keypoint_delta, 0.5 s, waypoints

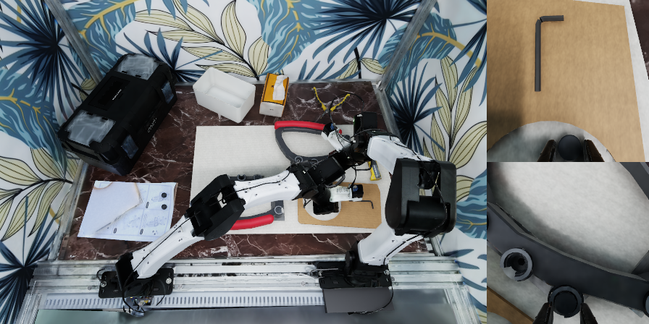R 292 831 473, -23 92 31, 83 2 55, 23. L 285 866 328, 62 78 -7, -8 -2 -100, 24. Camera 887, -1 87 49, 100 1 0

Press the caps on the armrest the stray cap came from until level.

R473481544552519431545518426 L502500499502499506501499497
